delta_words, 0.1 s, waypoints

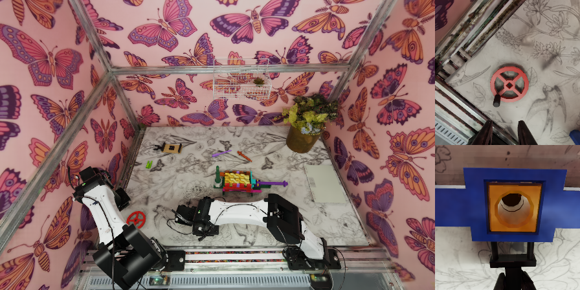R -58 848 226, -1 100 8, 100 1 0, 11. L -395 734 277, -12 99 11, 70 1 71, 28. Camera 885, -1 78 63, 100 2 0

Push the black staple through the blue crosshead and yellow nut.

R down 2 away 10 tipaway 0 close 2 L right 0 tipaway 0 close 1
